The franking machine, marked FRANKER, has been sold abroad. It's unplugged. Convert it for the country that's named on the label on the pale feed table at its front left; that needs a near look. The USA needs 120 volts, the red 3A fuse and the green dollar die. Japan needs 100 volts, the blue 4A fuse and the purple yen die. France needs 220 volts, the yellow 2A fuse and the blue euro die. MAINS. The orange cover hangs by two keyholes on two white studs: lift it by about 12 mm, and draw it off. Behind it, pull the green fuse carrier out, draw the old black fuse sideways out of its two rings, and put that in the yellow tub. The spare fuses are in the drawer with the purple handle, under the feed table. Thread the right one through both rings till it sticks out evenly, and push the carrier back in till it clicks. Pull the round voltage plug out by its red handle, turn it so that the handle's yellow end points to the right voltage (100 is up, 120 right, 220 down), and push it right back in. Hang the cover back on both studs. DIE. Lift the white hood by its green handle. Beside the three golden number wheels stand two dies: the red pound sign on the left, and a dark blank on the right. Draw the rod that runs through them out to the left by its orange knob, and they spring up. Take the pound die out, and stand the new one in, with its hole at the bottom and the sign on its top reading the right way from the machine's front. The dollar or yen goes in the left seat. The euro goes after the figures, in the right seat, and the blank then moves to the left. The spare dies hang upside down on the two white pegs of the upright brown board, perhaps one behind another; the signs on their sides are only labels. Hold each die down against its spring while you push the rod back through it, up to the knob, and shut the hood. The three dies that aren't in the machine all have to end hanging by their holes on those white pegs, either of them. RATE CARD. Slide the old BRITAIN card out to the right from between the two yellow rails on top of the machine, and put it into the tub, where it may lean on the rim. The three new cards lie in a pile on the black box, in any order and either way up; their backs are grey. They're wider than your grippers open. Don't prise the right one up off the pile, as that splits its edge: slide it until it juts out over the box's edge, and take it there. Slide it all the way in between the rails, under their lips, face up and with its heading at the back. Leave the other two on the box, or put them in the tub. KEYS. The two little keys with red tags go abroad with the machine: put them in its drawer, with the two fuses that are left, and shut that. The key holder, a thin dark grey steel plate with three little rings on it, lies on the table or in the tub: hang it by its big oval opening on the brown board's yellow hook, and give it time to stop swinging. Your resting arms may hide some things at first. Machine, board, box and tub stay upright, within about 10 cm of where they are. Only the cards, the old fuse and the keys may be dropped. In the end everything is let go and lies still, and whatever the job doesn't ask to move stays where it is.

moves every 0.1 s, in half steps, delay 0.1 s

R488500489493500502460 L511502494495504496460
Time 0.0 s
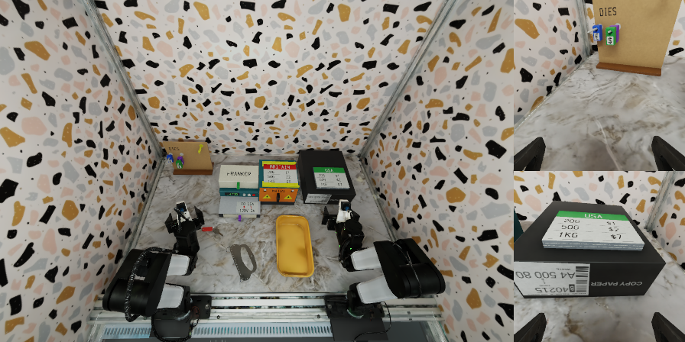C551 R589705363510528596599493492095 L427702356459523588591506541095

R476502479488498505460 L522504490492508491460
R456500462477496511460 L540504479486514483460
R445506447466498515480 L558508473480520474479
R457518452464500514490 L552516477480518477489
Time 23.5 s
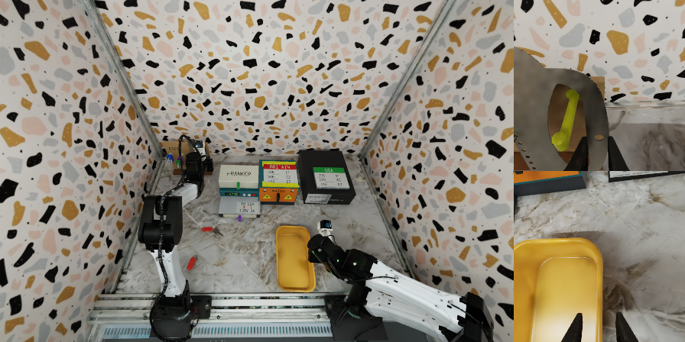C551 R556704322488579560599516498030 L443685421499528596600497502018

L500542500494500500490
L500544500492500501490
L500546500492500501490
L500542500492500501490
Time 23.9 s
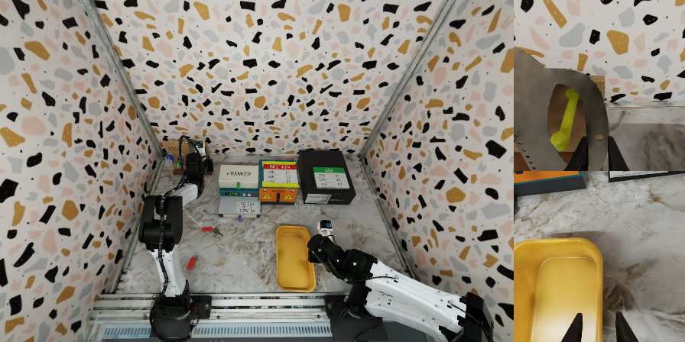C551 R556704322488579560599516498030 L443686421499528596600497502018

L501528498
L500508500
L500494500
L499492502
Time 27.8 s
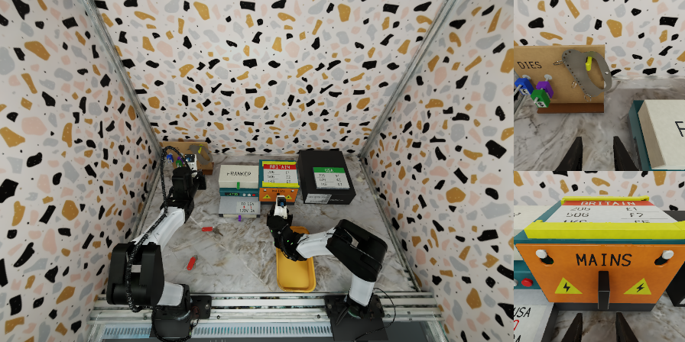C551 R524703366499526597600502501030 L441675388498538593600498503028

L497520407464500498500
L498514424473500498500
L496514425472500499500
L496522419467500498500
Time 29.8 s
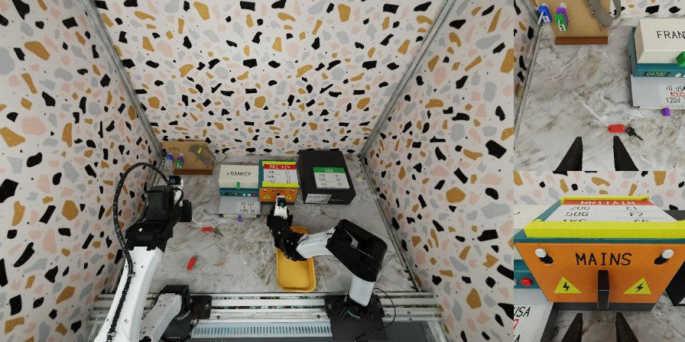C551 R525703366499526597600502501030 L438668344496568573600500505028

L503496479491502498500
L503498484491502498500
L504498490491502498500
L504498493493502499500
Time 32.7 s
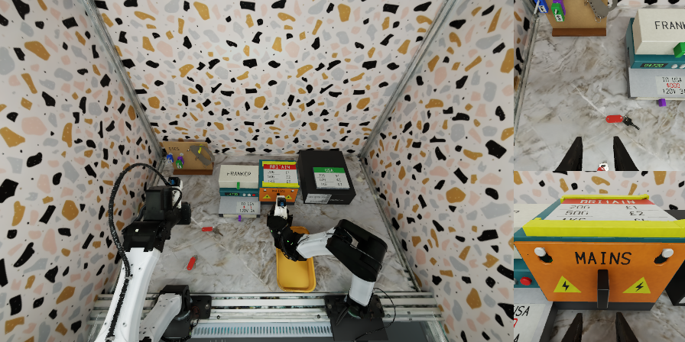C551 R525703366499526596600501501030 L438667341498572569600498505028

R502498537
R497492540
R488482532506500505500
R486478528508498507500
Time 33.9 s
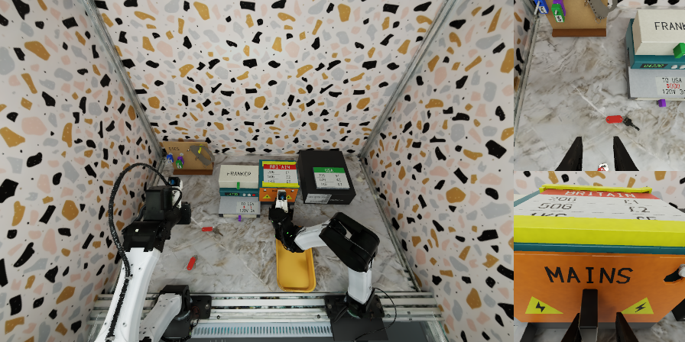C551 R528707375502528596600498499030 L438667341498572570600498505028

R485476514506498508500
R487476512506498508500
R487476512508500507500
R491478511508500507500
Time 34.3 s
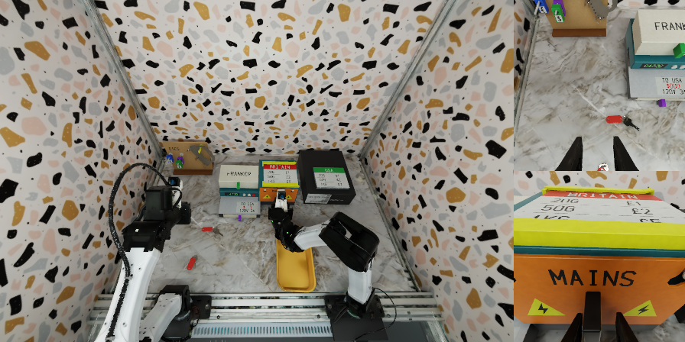C551 R527706376501528596600499499030 L438667341498572570600498505028

R493486508506500505500
R497494503
hold
hold
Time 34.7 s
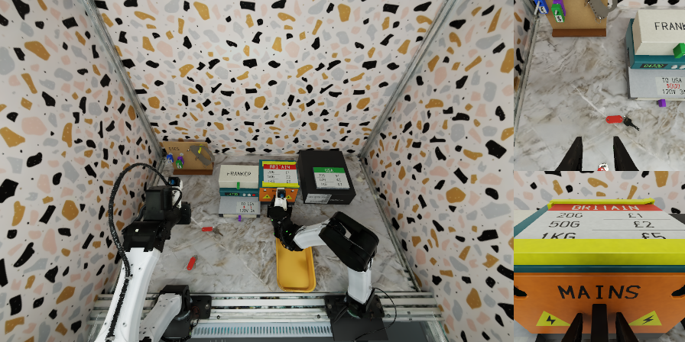C551 R526704377500525597600501499030 L438667341498572570600498505028

R502500501500500500495
R502500501498500499495
R500500500498500499495
R500502500498500499495
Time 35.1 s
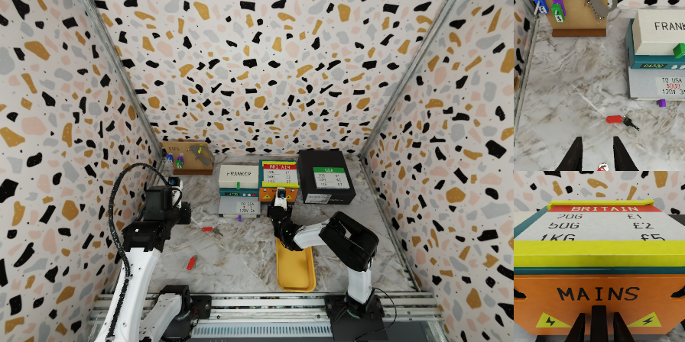C551 R526703377500525597600502499025 L438667341498572570600498505028

R500502497498500499495
R500504497498500499495
R500504497498500499495
R500504497498500499495
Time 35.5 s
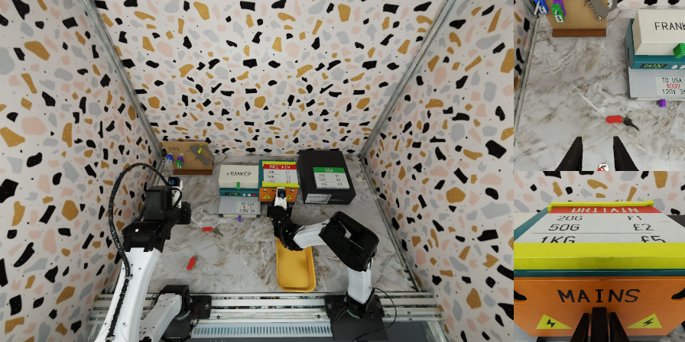C551 R526703377500524597600502499019 L438667341498572570600498505028

R501504498498500499495
R501502498498500499495
R501502498500500500495
R501500498500500500495
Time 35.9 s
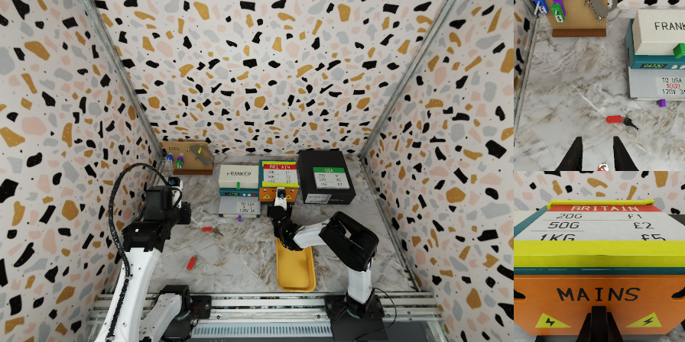C551 R526704377501525597600501499012 L438667341498572570600498505028

R501500498500500500495
R501500498500500500495
R501500498500500500509
hold
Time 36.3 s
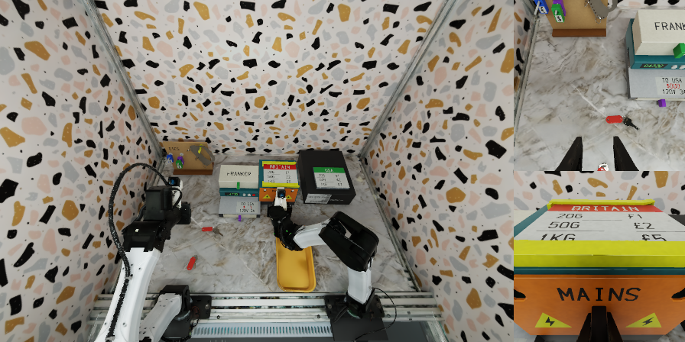C551 R526704377501525597600501499012 L438667341498572570600498505028

R500498497
R500494497
R500488497
R501482496
R501482496
R503482497
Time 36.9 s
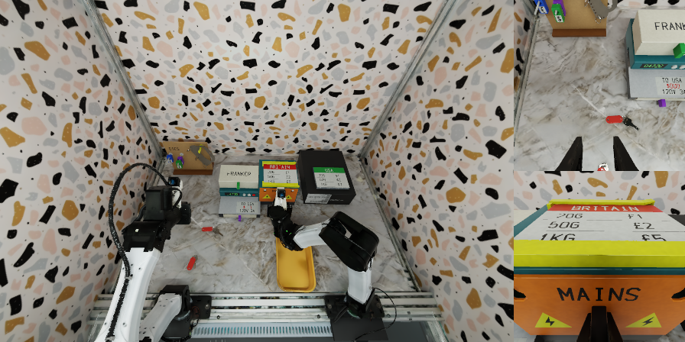C551 R526704377501525597600500499012 L438667341498572570600498505028

R501484498
R501484498
R500484497
R500484497
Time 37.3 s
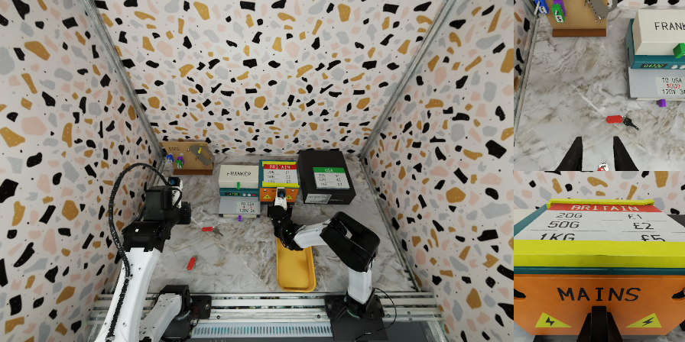C551 R526704377501526597600500499012 L438667341498572570600498505028

R500484500
R502484501
R502486501
R499486502505502504500
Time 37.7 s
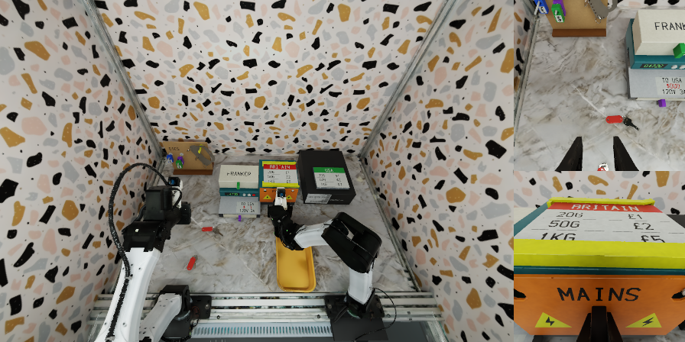C551 R526703376501527596600499500012 L438667341498572570600498505028

R500488503
R502492501
R502492501
R502492501
R502492501
R502492501
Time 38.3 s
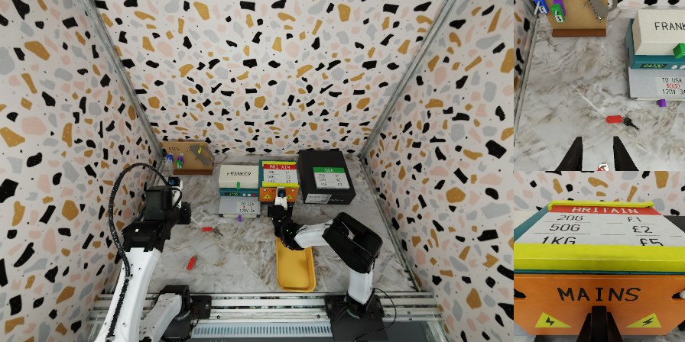C551 R526702376501526597600500499012 L438667341498572570600498505028

R502496501
hold
hold
hold
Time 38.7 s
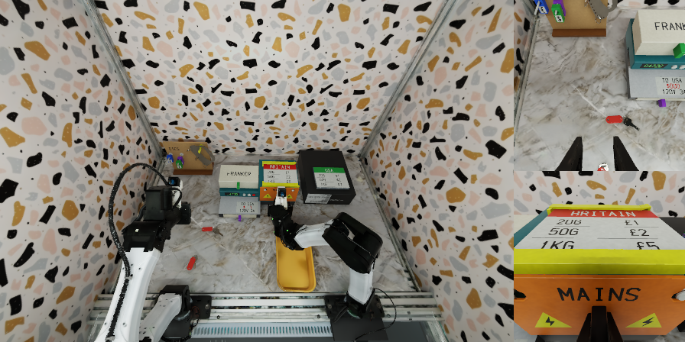C551 R526702377501525597600500499012 L438667341498572570600498505028

hold
hold
R500500500499500502490
R498502499
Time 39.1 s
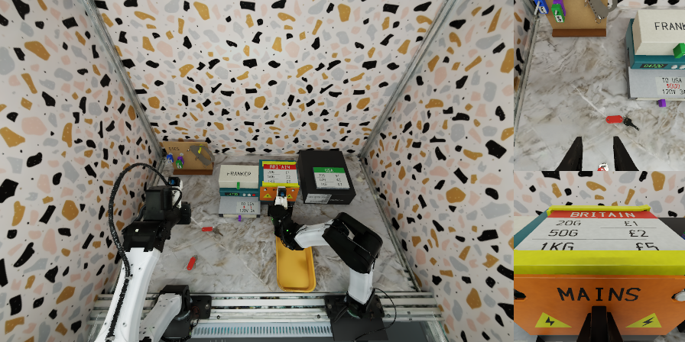C551 R526701377501525597600501499012 L438667341498572570600498505028

R497502500
R500502500
hold
R500502497
R497502495
R498502490
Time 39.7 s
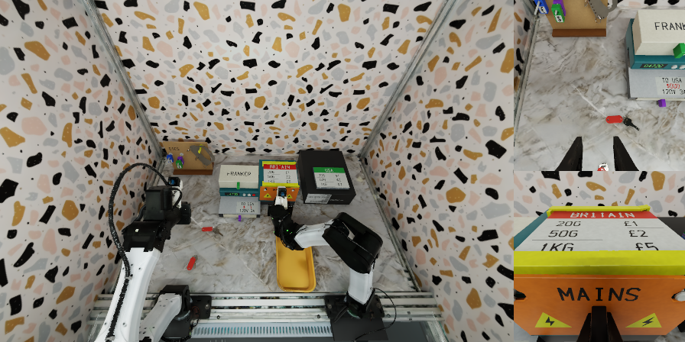C551 R526701377501525597600501498012 L438667341498572570600498505028

R498502485
R498502485
R497502479
R497502473
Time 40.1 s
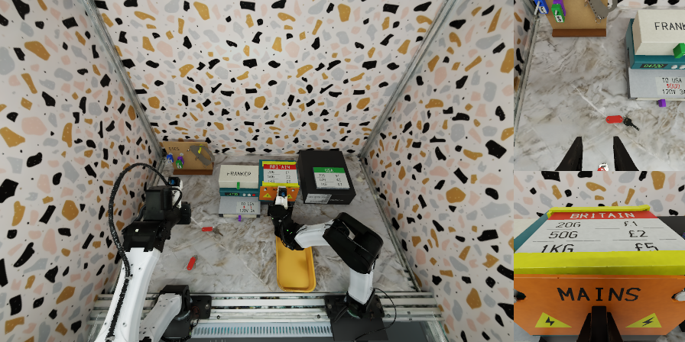C551 R526701377501525597600503499012 L438667341498572570600498505028

R497502473
R497502473500500494490
R497502473500500494490
R497502473500500494490
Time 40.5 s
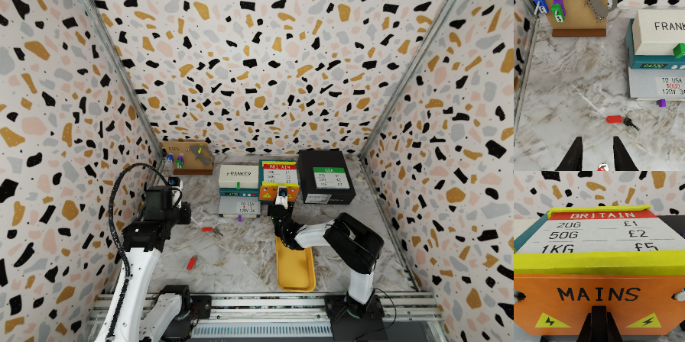C551 R526701377500525597600504499012 L438667341498572570600498505028

R497504473500500494490
R497504473501500493490
R498504475501500493490
R498504475501500493490
R497504473501500493490
R497502473501500493490
R497502473501500493490
R498502475501500493490
R497504473501500493490
R497504473501500493490
R497504476501500493509
R497502479501500493500
R498502485501500493500
R497502492501500493500
R496504499501498493500
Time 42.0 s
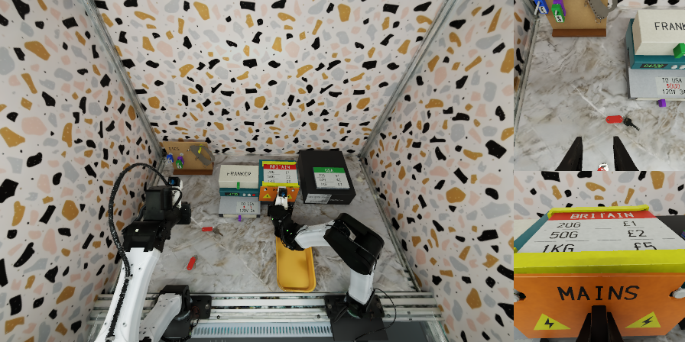C551 R526701376501525597600504498012 L438667341498572570600498505028

R496502505501498493500
R496502505501498493500
R495502503501498493500
R495502503500498494500
R495502503
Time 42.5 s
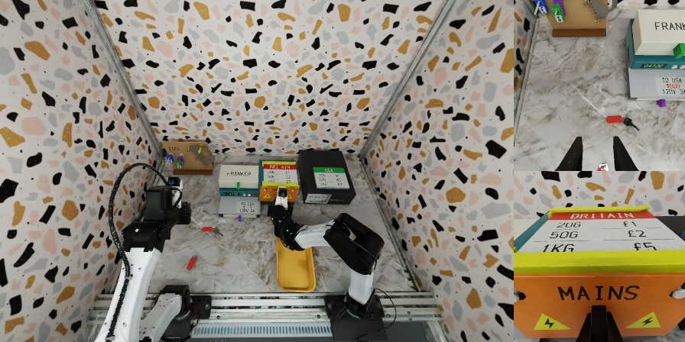C551 R526701376501525597600503498012 L438667341498572570600498505028

R495504503
R495504503
R495504503
R496506502
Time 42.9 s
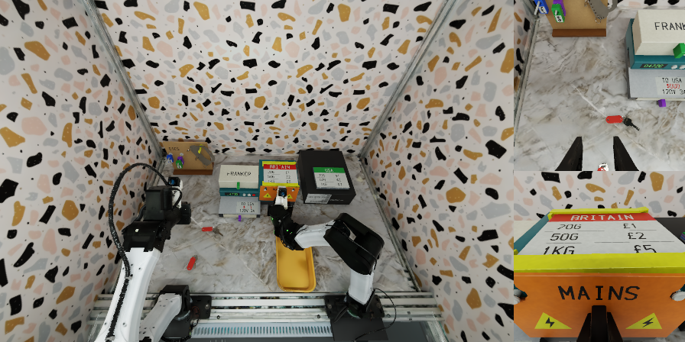C551 R526700376501525597600502498012 L438667341498572570600498505028

R496508502
R496508502
R496508502
R497508500
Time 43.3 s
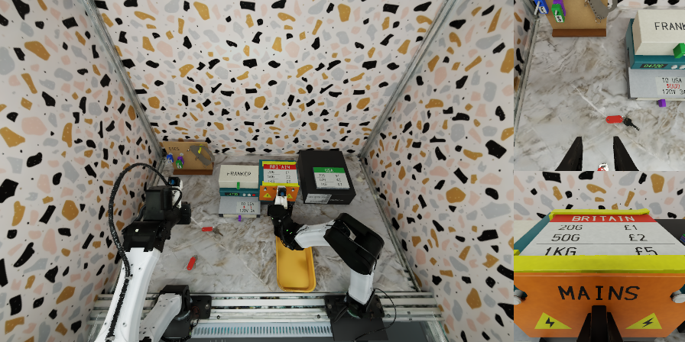C551 R526700376501524597600501498012 L438667341498572570600498505028

R497508500
R497508500
R497510500
R500512500
R500510500
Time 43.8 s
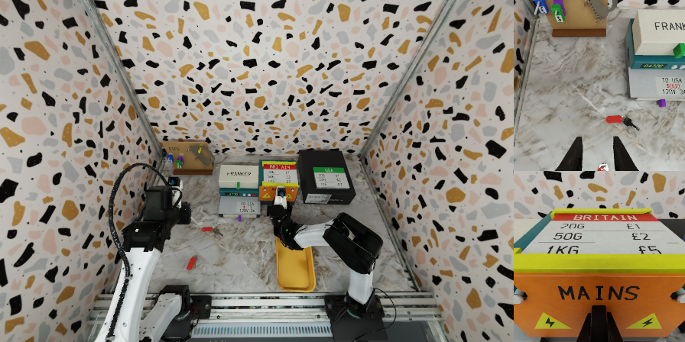C551 R525701377501525597600501499012 L438667341498572570600498505028

R501506498
R501504498
R503504500
R504504498
R501504498
R501504498
R501504498
R503504500
R501502498
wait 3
R503502500500500500490
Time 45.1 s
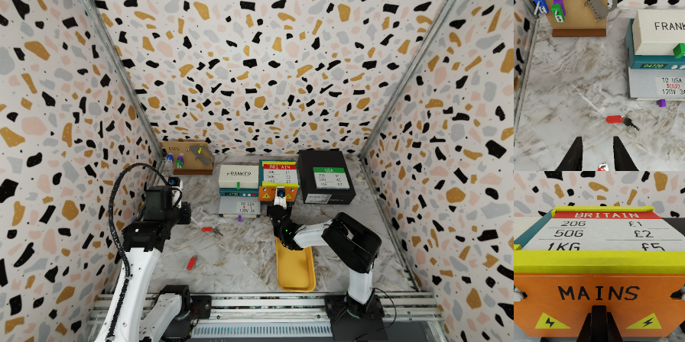C551 R525701377500525597600501499012 L438667341498572570600498505028

R501502498
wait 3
R503502497
R502502494
R503502487
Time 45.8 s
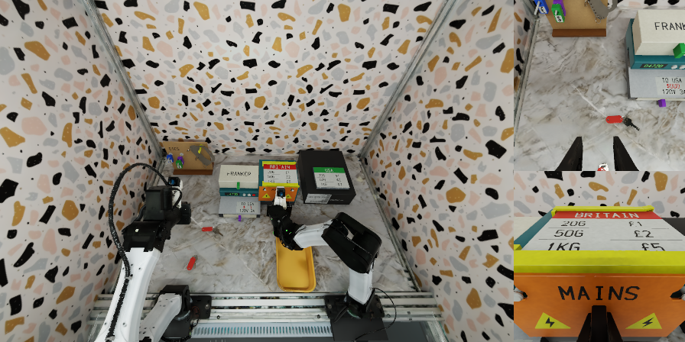C551 R525701377500525597600501499012 L438667341498572570600498505028

R504500483
R502496486
R504496480
R504496474
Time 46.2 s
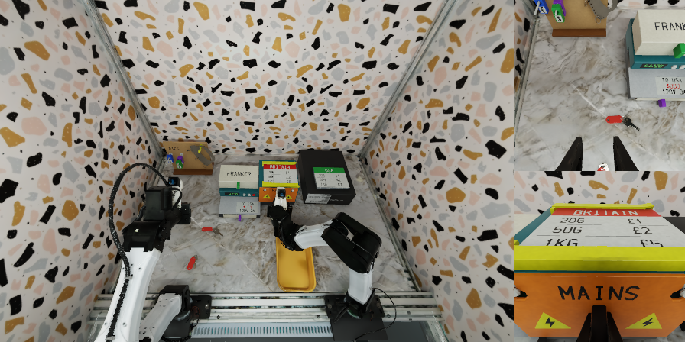C551 R526702376500525597600501500012 L438667341498572570600498505028

R504496474
R503496476
R504496474
R504496474
R504496474
R504496474
R503496476
R504496474
R503496476
R504496474
R504496474
R504496474
R503496476
R504496474
R503494479501502498509
R503494481
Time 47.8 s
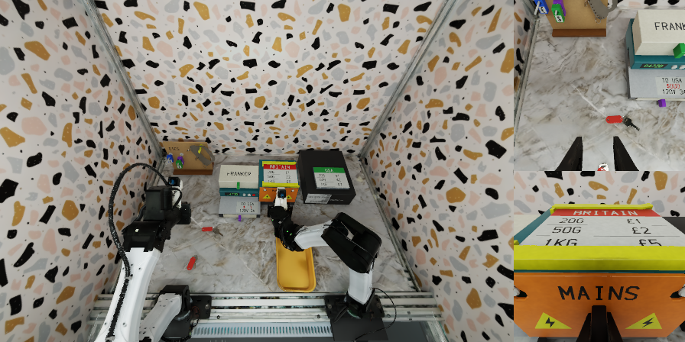C551 R526702376500525597600501500012 L438667341498572570600498505028

R502494486
R502492494504502498500
R501492496
R500492500
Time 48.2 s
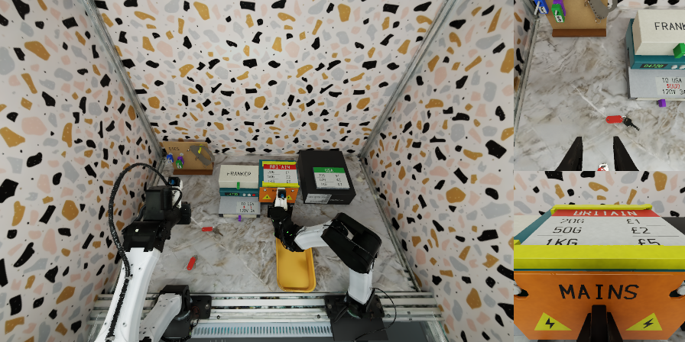C551 R526702376500524597600501500012 L438667341498572570600498505028

R499492507504500498500
R499492507
R499492507
R497492503
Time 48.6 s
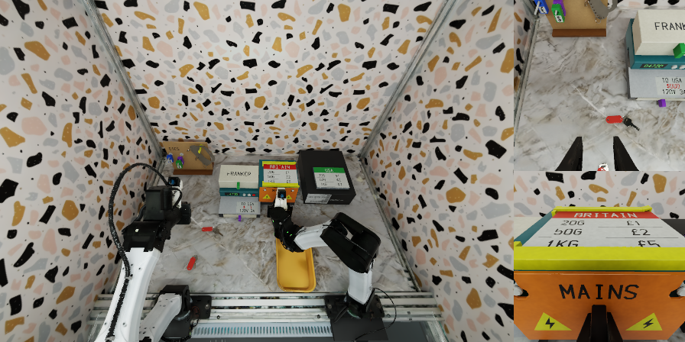C551 R526702376500523597600501500012 L438667341498572570600498505028

R496492502
R496492502
R497492503
R497492503
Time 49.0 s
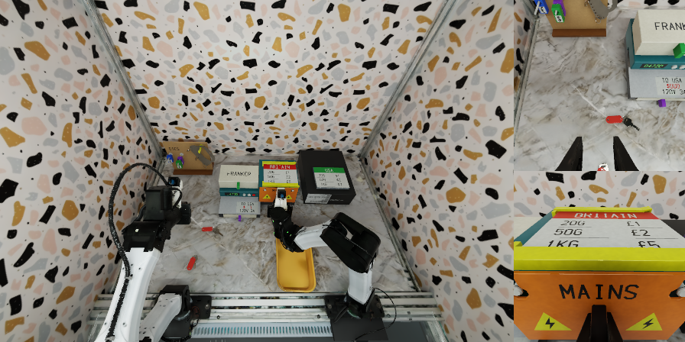C551 R526702376500523597600501500012 L438667341498572570600498505028

R496492502
R496494502
R496494502
R497494503
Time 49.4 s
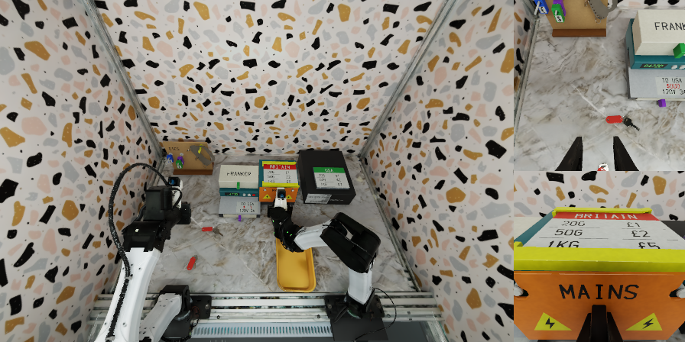C551 R526701376500522597600500500012 L438667341498572570600498505028

R497496503
R496496502
R496496502
R499496502
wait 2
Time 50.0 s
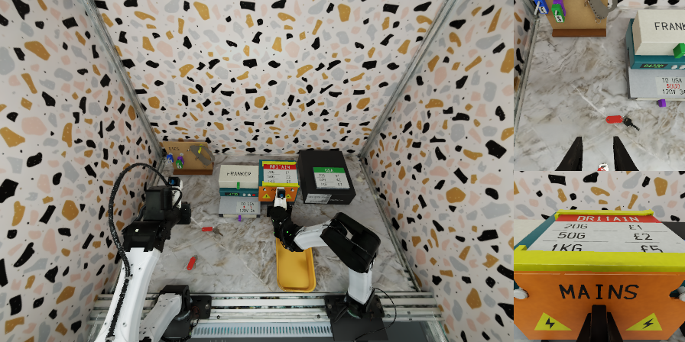C551 R525701376499522598600501501012 L438667341498572570600498505028

hold
R500500500500502500490
hold
hold
hold
